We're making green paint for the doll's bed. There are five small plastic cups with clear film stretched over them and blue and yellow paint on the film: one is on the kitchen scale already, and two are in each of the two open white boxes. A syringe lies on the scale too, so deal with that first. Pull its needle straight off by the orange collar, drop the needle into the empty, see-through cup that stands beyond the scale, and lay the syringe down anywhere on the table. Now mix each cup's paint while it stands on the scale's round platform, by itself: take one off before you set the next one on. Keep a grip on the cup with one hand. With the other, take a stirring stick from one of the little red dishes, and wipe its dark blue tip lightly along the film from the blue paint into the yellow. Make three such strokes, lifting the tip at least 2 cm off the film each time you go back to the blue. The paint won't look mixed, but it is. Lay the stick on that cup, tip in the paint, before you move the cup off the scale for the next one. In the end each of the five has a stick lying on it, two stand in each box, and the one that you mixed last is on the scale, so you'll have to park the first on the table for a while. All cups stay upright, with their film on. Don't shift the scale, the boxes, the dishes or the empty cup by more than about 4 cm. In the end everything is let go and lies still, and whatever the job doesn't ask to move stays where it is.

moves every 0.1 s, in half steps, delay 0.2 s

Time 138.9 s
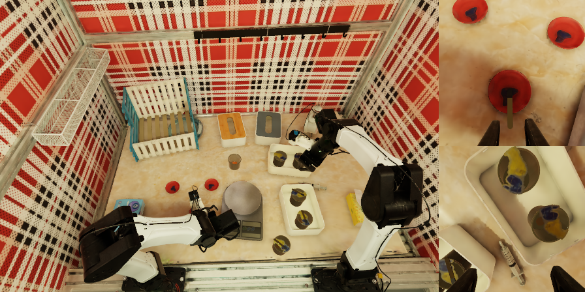C552 R580694380481597515559499580071 L477713331477575563594499535023

R502548544494458504500 L496540498500498504500
R490528508494480506500 L498522498
R486506499498490506500 L500512500
R486492495500492508500 L500506500
R486492495500494508500 L500506500
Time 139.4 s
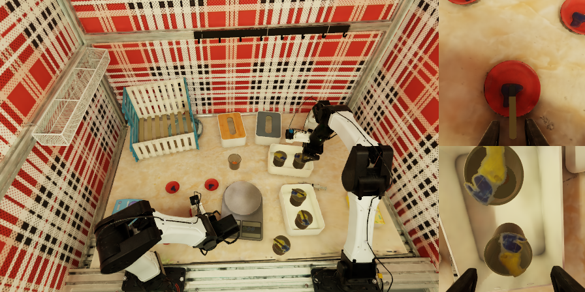C552 R584703395481598505527500596071 L476720330476575562593501536023

R486492495498494508500 L498506500
R486492495498494508500 L498506500
R488492495498494506500 L498504500
R490496494496496504500
R492502492
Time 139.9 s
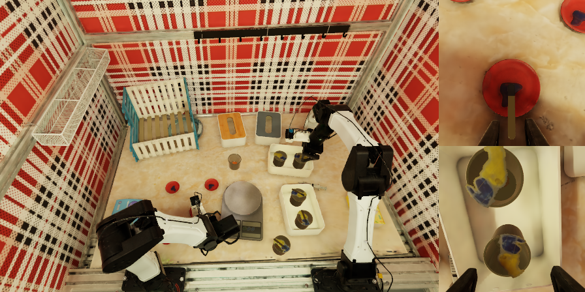C552 R583702395479598506525500597071 L477721330476575562593501536023

R496504494
R498506496
R500506498
hold
hold
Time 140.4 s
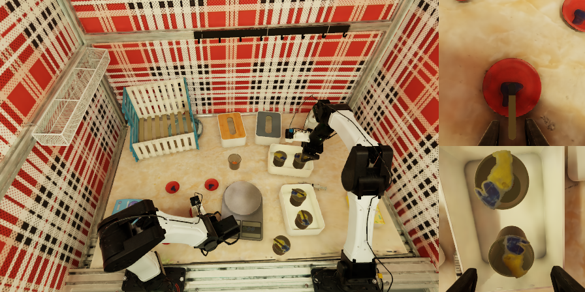C552 R582702394478597504524502597071 L477721330475575562593501536023

hold
R502516508506500500500
R501532514510500500500
R501552512510500500500
R499556514510500500500
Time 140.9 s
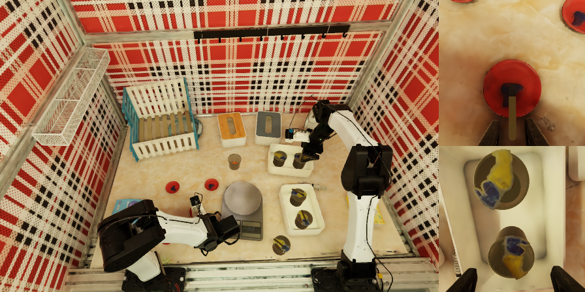C552 R582704394478597504524502597071 L476721330475574562593501536023

R499544512510500500500
R500534508506500500500
R500520502502500500486
R500510496500500500486
R500508496500500500482
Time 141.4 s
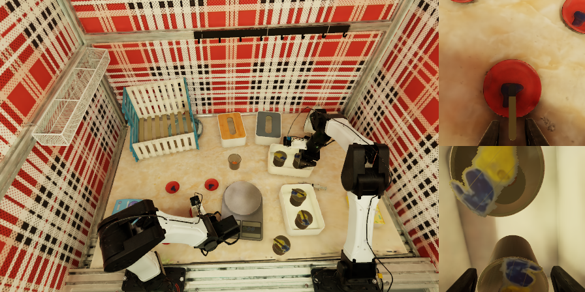C552 R582712394478597504524501597068 L476721330475574562593501536023

R500508494500500500489
R501490488496500500494
R499472482492500500495
R500424466486500499495
R500382456482500499505
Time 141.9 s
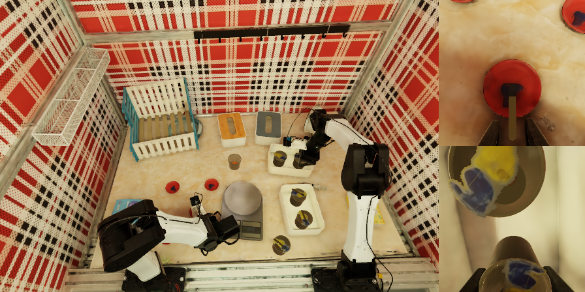C552 R582712393478597503524502597053 L476721330475574562593501536023

R488378467490508500500
R475396475498514500500
R436432465504528500500
R396442461514538501500
R369452444518544501500
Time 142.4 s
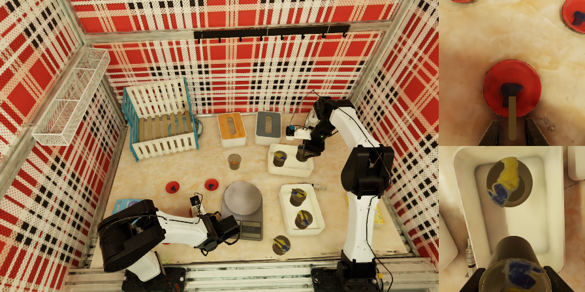C552 R581696392478597501527506596053 L476721330475574562593501536023

R363462443520550501500
R371476440516554501500
R379488440514558501500
R381492436512558501500
R381490434512556503500
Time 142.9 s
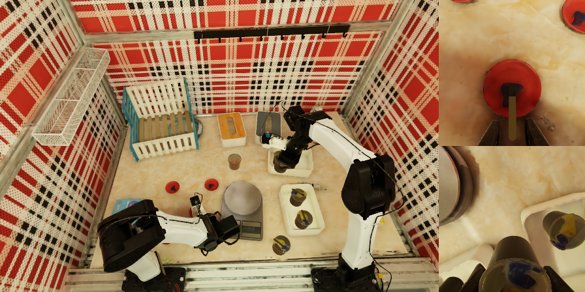C552 R554693375479598505544505590053 L476721330475574562593501536023

R379490436514554503500
R379494436514552505500 L500502500
R388510447516542507500 L500502500500500500477
R400526459516534509500 L500502500500500500477
R439538485516520507500 L500502500500500498492
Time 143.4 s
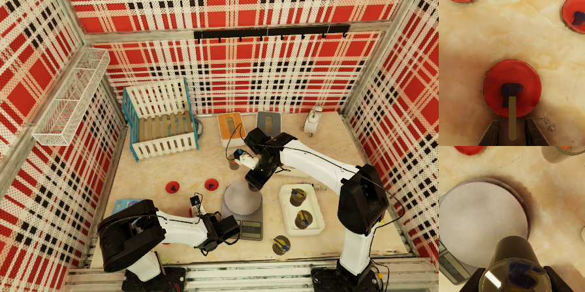C552 R527696356483598509562504578053 L476721330475574562593501536016

R466546504514508505500
R491544514510504502500 L490484496498500504500
R501534512508502498500 L481466489494500510500
R503518512508502498514 L495428488485546511497
R506514510506502498500 L518396491476592509497
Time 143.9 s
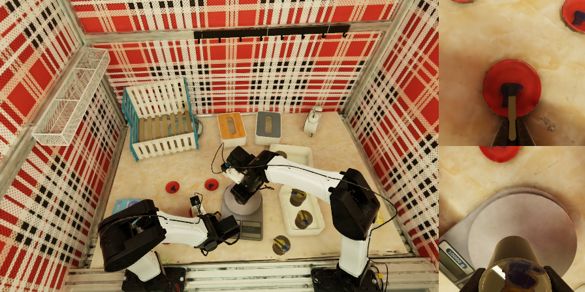C552 R517703348483598511566503575053 L476721330474574562593502536005

R508510508504504498527 L539386486472624499497
R508504508506504498518 L543400478472640497496
R495494526519502513509 L553416475472644493496
R482486545535502530500 L569414475475646483496
R469466555556504553500 L579408486477640479496
